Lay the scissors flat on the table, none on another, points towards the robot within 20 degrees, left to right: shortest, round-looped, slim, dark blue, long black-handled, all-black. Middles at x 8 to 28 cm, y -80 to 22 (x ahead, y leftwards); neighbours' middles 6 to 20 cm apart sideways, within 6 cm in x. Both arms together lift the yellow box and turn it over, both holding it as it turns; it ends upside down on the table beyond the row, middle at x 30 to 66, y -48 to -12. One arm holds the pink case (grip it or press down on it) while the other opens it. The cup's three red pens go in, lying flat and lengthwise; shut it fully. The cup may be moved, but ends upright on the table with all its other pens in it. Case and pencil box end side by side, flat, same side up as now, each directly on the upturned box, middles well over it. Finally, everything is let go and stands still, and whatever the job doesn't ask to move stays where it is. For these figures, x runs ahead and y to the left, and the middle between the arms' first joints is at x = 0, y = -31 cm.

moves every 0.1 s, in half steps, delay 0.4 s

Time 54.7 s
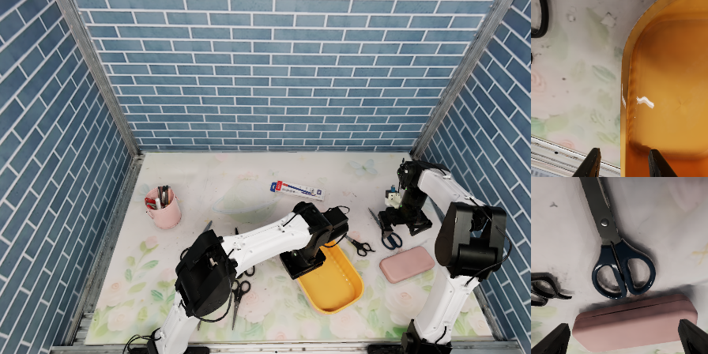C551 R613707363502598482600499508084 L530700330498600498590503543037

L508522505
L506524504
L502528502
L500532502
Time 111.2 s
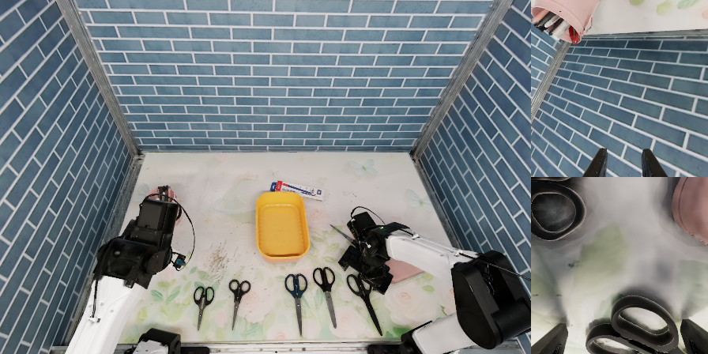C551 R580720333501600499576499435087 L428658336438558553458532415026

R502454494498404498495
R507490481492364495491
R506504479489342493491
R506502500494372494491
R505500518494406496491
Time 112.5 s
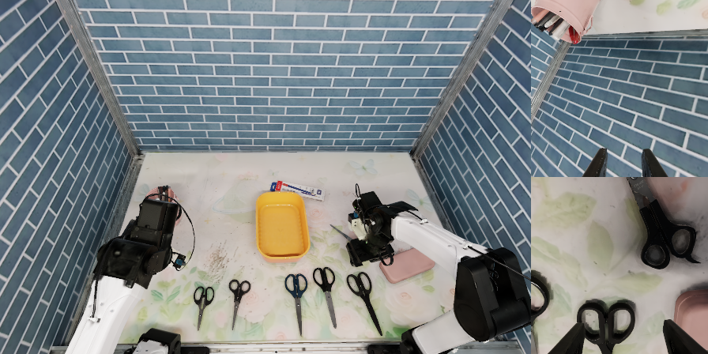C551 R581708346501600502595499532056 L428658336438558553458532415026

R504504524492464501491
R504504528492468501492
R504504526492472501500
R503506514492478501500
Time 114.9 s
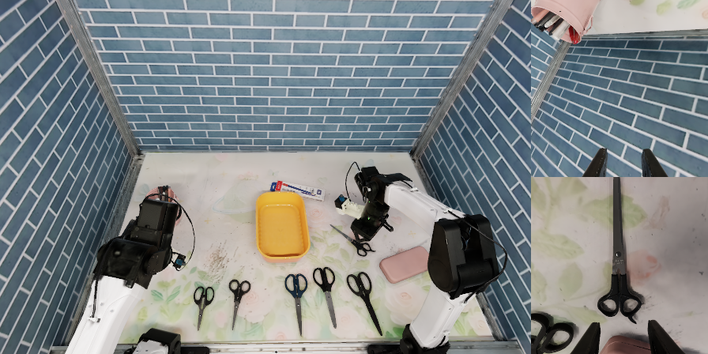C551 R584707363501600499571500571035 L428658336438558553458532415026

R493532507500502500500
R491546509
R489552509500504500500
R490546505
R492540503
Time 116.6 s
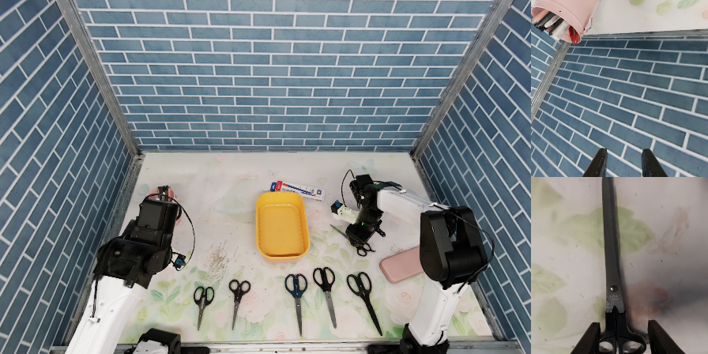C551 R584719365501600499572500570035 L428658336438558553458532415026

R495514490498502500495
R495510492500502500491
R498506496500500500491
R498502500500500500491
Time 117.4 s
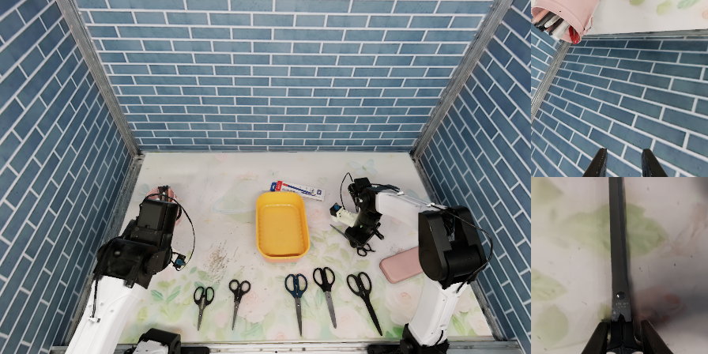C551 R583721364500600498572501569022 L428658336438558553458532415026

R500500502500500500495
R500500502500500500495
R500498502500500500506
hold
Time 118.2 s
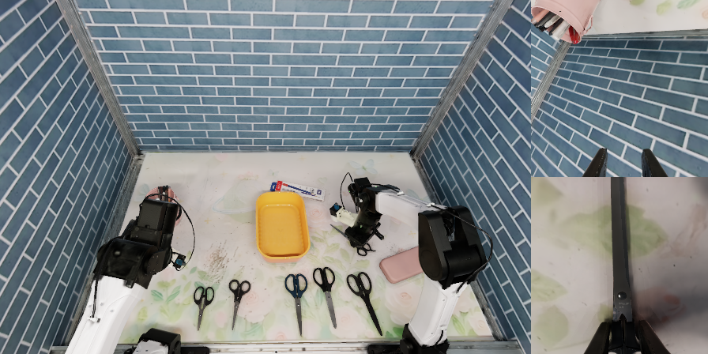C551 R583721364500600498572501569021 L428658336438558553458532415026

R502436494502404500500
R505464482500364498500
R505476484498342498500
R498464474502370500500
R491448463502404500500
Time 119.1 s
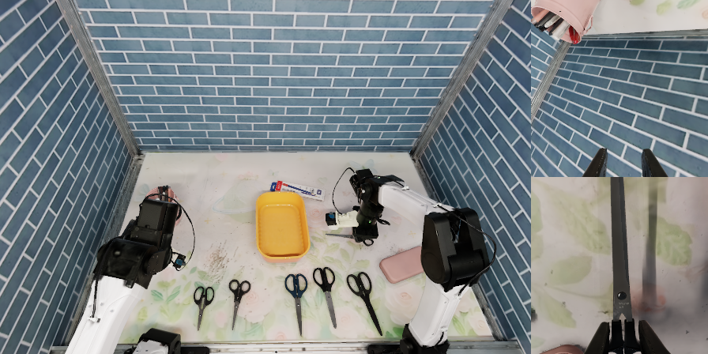C551 R582712364500600498509502600021 L428658336438558553458532415026

R477460410494456496500
R473472412494460494500
R467476414496460496500
R466478421498462496500
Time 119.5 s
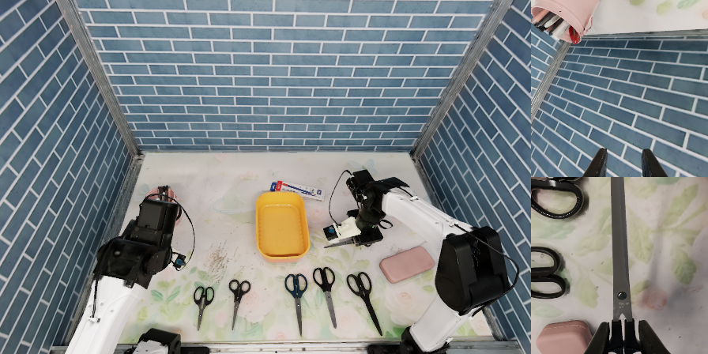C551 R576701354499600502477498597021 L428658336438558553458532415026

R462482425498464496500
R458486429498464496500
R459490435498466496500
R455494439498466496500
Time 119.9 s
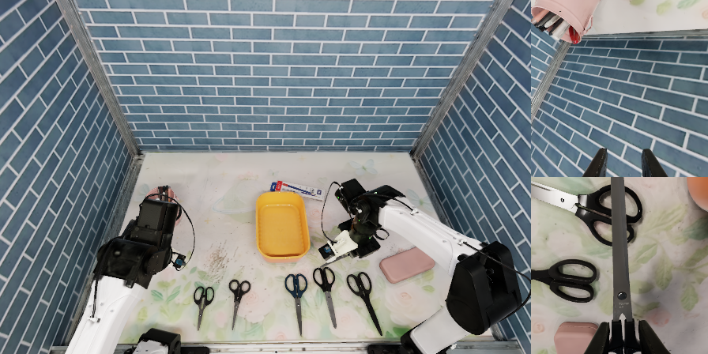C551 R568697343500600500456500590021 L428658336438558553458532415026

R449496444500464496500
R452496452500466498500
R445500460500466498500
R438504473500466498500
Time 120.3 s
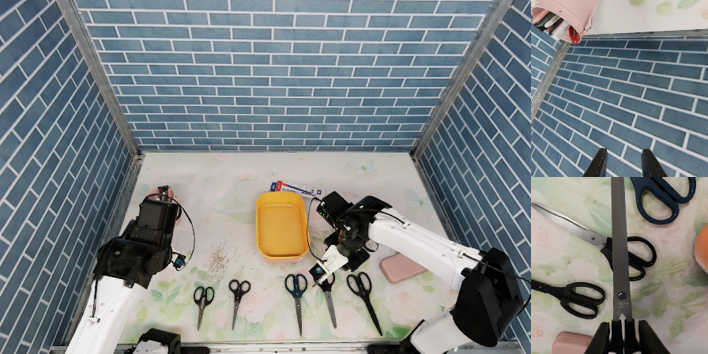C551 R558696334500600499439500579021 L428658336438558553458532415026

R434504479502468498500
R429508486502464500500
R427512490504464502500
R429512494504464502500
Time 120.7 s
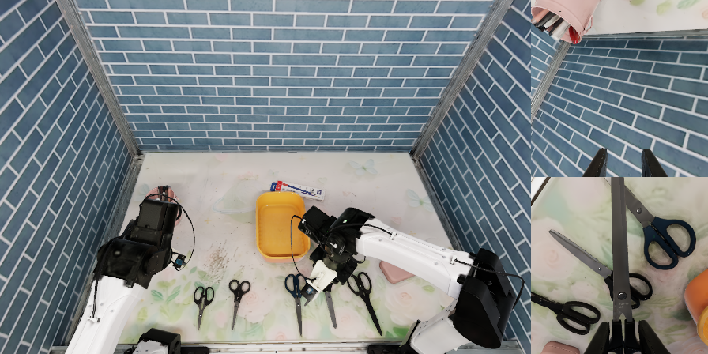C551 R548697326501600499425502566021 L428658336438558553458532415026

R427520496504462502500
R426524500504462502500
R432524503504464502500
R432530505504462502500
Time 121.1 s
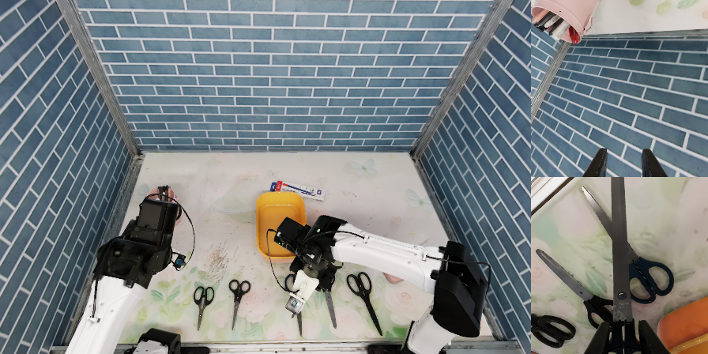C551 R536700322502600498414503552021 L428658336438558553458532415026

R432532507504460504500
R435532509504460504500
R443532509504464502500
R452526508504468502500
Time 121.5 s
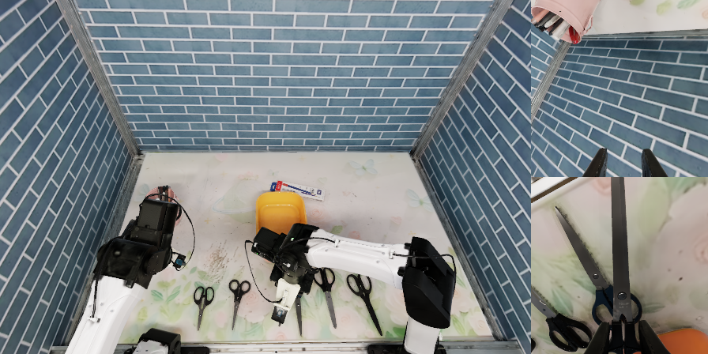C551 R524706321503600498407503536021 L428658336438558553458532415026

R462520507504472502500
R476510506504480502500
R489510507502486502500
R496510506502492500500
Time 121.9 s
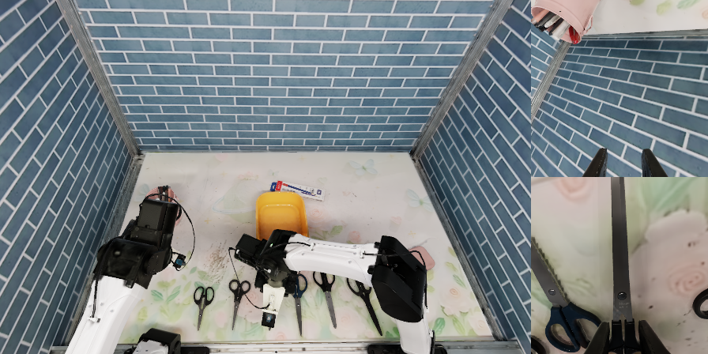C551 R514713321502600498402503519021 L428658336438558553458532415026

R500514504502494500500
R502518504
R504518504
R510520501
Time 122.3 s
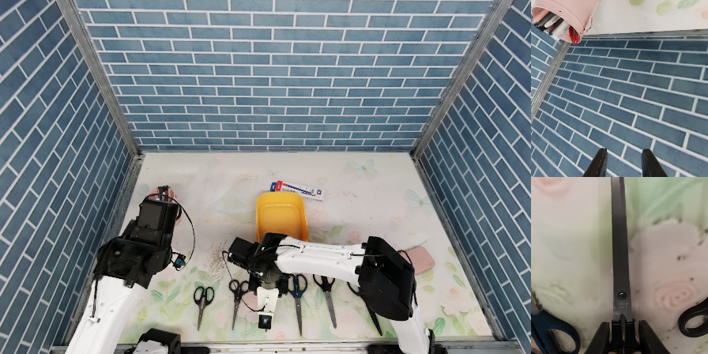C551 R510716322501600499401502511021 L428658336438558553458532415026

R512524499
R514522499
R512516499
R512510499
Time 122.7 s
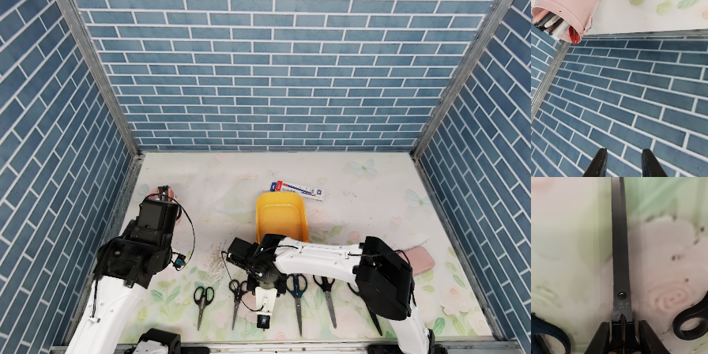C551 R509717322500600500400500510021 L428658336438558553458532415026

R512506499500496496514
R514506499500496496509
R514506499500496496505
R512506499
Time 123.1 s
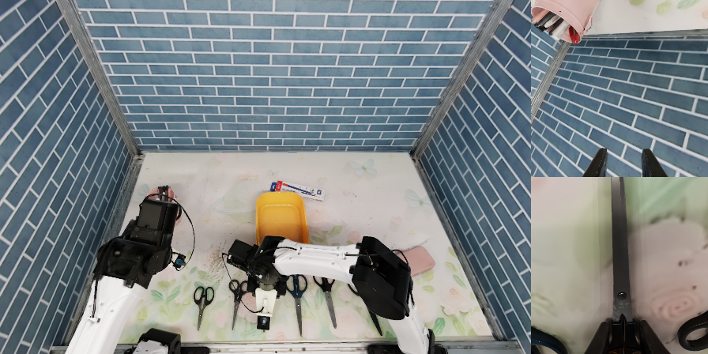C551 R509719322500600500400500510021 L428658336438558553458532415026

R508500501
R504498502
R504498502
R504498502
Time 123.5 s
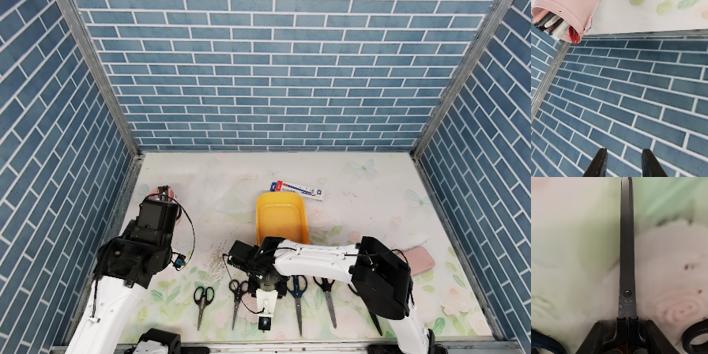C551 R510720322501600499400501508030 L428658336438558553458532415026

R502498502
hold
hold
hold
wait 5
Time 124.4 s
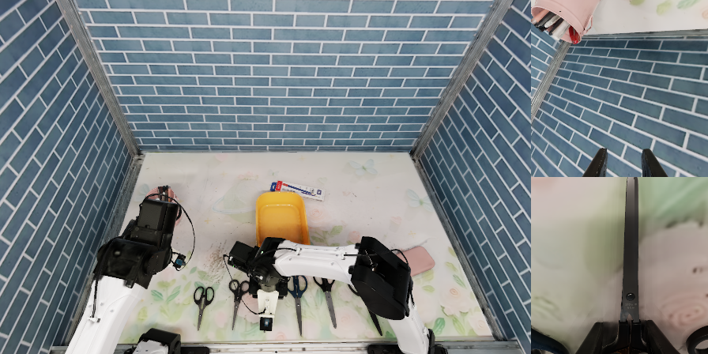C551 R510721322502600499400502507030 L428658336438558553458532415026

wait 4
R500468500 L500500500524478480500
R500436500 L500500500547458460500
R498422500 L500500500556450453500
R496434502502548502495 L500502500571434438500
R502458500502596500495 L500502500586420427500
R506482498500636498494 L511496507565444437500
R504490500500658500500 L521490512540474453500
R498490500500668502500 L542480525517506467500
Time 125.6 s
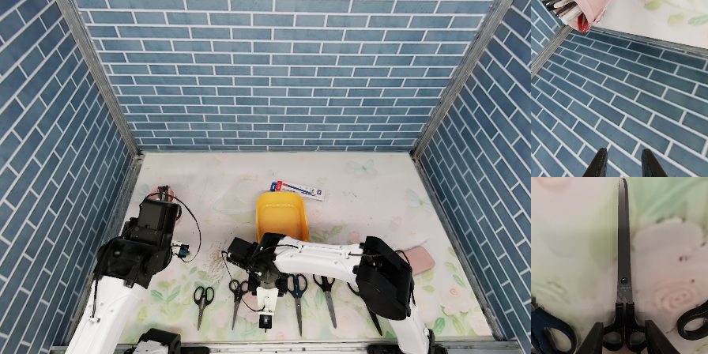C551 R510715322502600499400502509029 L428658336438558553478552417026

R496492500502672502500 L557470536506528469500
R496480504501622510500 L571474540500540472500
R497470508501572518500 L578484544496550476500
R501452512505526532500 L582494544494554478500
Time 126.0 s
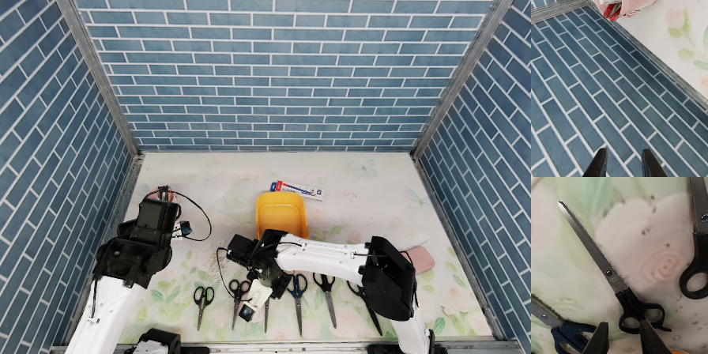C551 R511712322503600499422503563023 L429657337441560554514574434026

R497436518509500543500 L586494547496558478500
R492428525512486551500 L588494549500558478500
R482426528514476553500 L590496551504558478500
R480432530516470553500 L588500551506558477500
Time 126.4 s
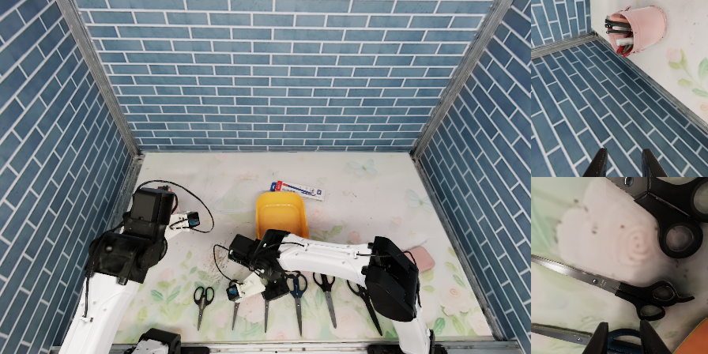C551 R513710322500600500468500595023 L439653343462567564511572432026

R482436530516466553500 L588504551508558477500
R487436535520464553500 L586514549510558477500
R489432539522464552500 L588524549510560477500
R492434545526462552500 L586528547512560477500
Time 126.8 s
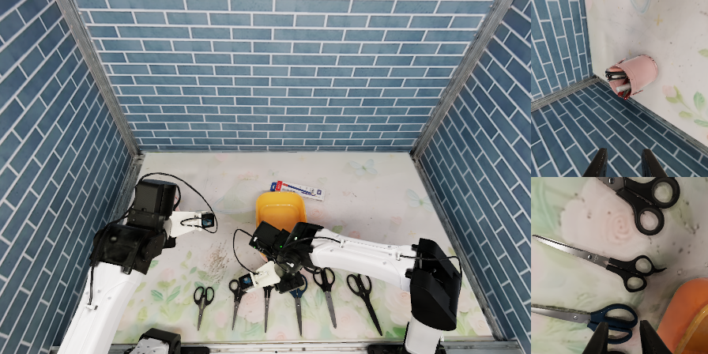C551 R517700325483598505465489593023 L449654348483571569501570428026

R494438547528460552500 L586526547514560477500
R500448552530460552500 L584526545518560476500
R502452554532460552500 L582526544520560476500
R505458558534460551500 L579528540522560476500
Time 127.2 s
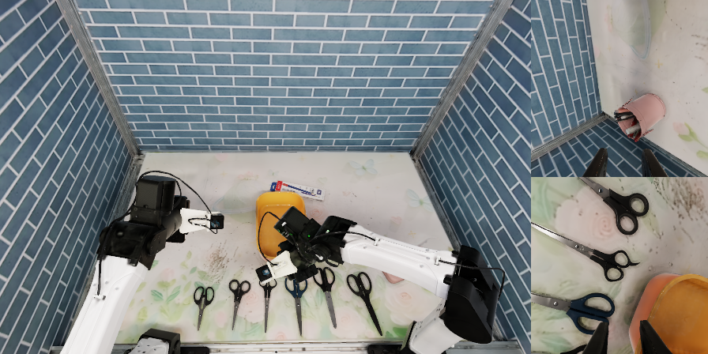C551 R520693331463592509458475587023 L460657354508570571491571430026

R503458560538458551500 L577530538524560474500
R505460560542458551500 L575532534526560474500
R507460560544458551500 L573530532530560474500
R509460559546460550500 L569530529532560471500
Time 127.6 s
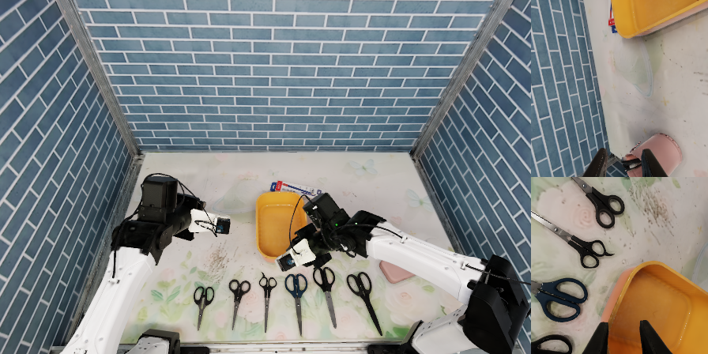C551 R527688339445583512454458578023 L469665360533566568482575436026

R511460561548460550500 L564530527534558471500
R513472561548462550500 L560530523536556471500
R517486561548462548500 L560530519538556469500
R519500557548464546500 L555530516538556469500
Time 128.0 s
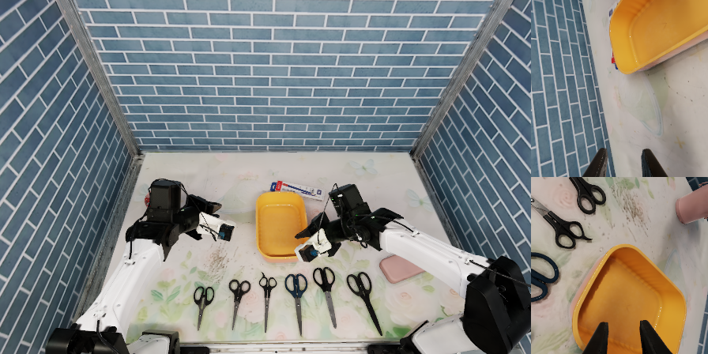C551 R533687349429569515454440565023 L478675365556557560476581446026

R518504555550466546500 L551530514540554469500
R518516551552468548500 L547530510542552469500
R518526545552470548500 L543528507542550469500
R506512528543476539500 L530508500534538475500
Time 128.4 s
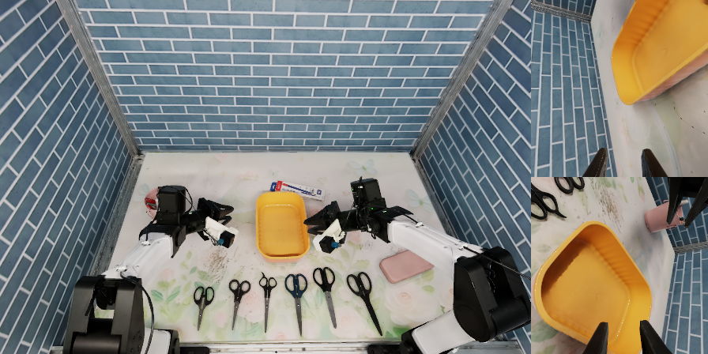C551 R539687360416551517462421548023 L485685369575543550476588459026

R504506520543480535500 L524502496532534477500
R501498518543482533500 L522498496530532478500
R503508516537484531500 L520510496522530478500
R507516511530488526500 L516514497518526480500
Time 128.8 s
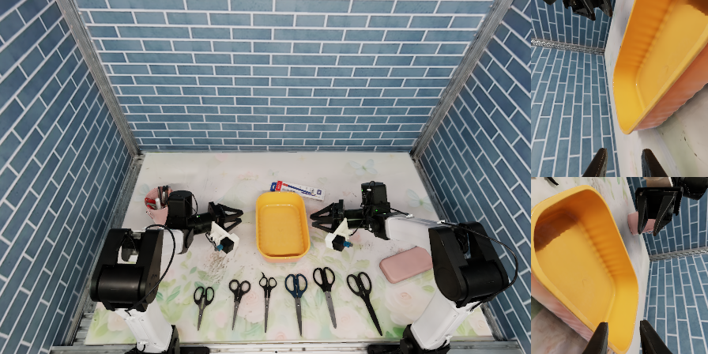C551 R545695369407532516474409533023 L491696372589527536481595475026

R507506507528490522500 L514504495519524482500
R504496504528490520500 L514498497517522485500
R502496500523490516500 L512500495513518489500
R502498498519492513500 L509500491509516491500
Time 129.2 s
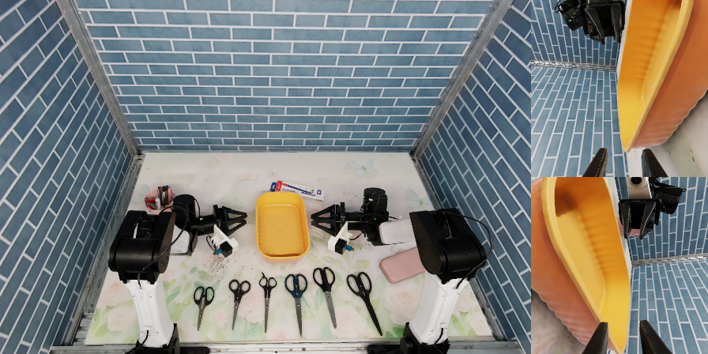C551 R546700372403517514486403519023 L494700373595515527488598487026

R504498498517494511500 L507504491507514491500
R504500500517494511500 L507512491505514492500
R504504502515494511500 L507516491505514492500
R502502502513496509500 L507512489504512494500
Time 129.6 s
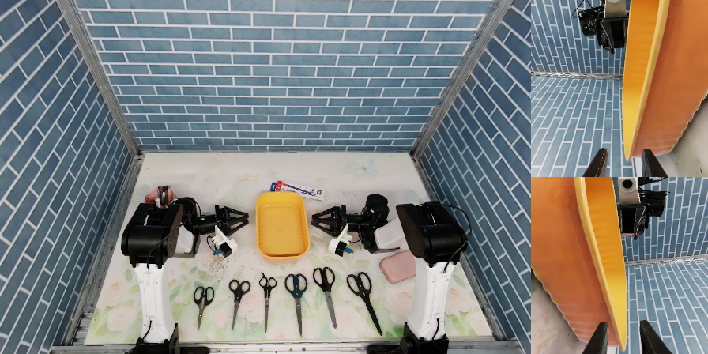C551 R547704374401507514494401511023 L495702374598506521494600496026

R502494498512496505500 L505504490502510496500
R502488498512496503500 L503500490500508498500
R502492498510496503500 L503502490498506498500
R502496498508498501500 L503508490496504498500
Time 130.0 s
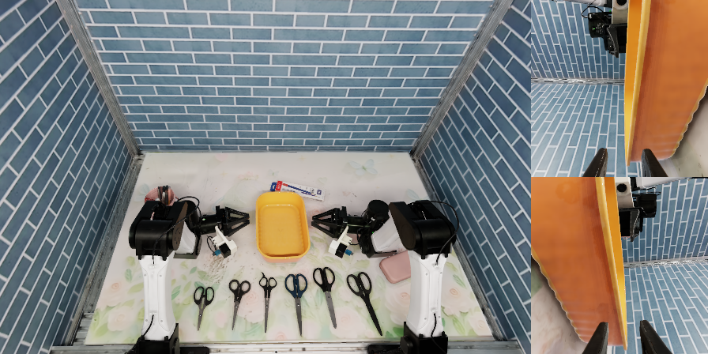C551 R547705374401503513498400509023 L496704375598502517498600499026

R502498498506498502500 L503510492494504498500
L503510492494504500500
L504508494
L502504496
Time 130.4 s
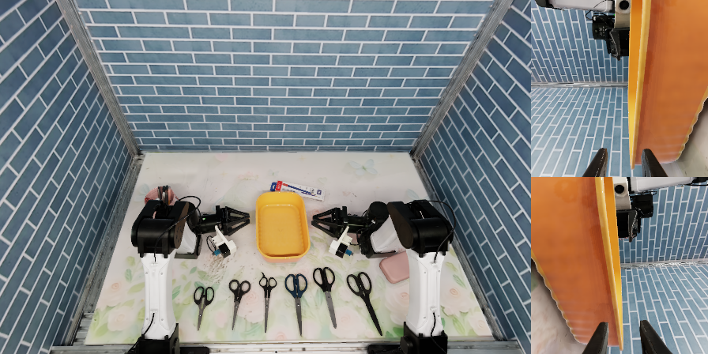C551 R547704374401502512499400505023 L496702374599500515499600502026

L502504498
hold
hold
hold
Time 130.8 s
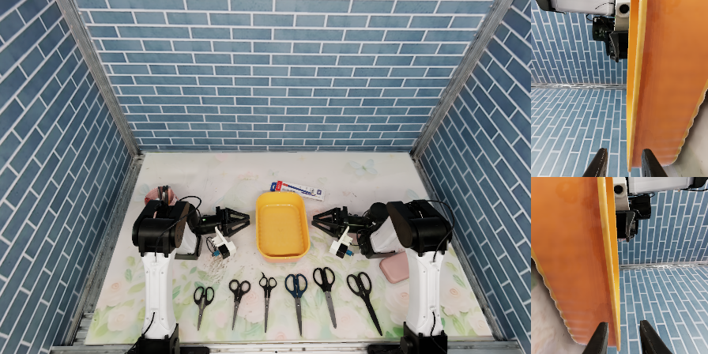C551 R548704374401501511500400503023 L496703373599500514499600501026

hold
R492502501498496500500 L508500501502504500500
R484504501498490500500 L518500503502508500500
R478504502498488500500 L522500502502512500500
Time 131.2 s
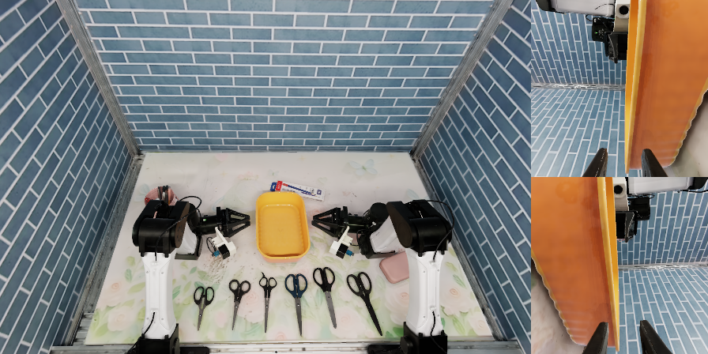C551 R548704374401501511500400503023 L496704373599501513499600499026

R478502498498488500500 L522500502500512500500
R477502492498488500500 L516502503498510500500
R477502492498488500500 L514502503496510500500
R477502494496488500500 L516504503496510500500
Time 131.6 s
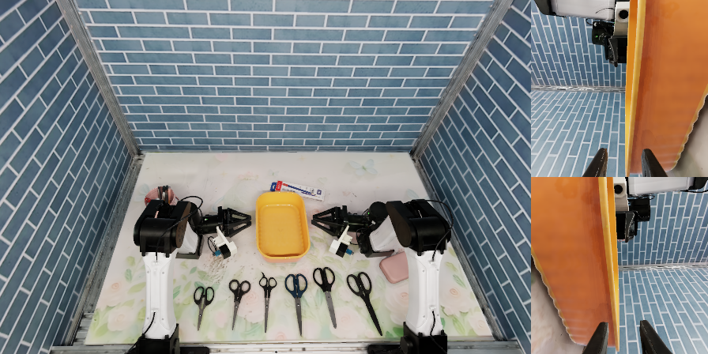C551 R547704375401500510500400502023 L498704373599501511499600501026

R477502494496486500500 L516504503496510498500
R481502493496490500500 L512504501494508498500
R485502493498492500500 L504502500
R489502493
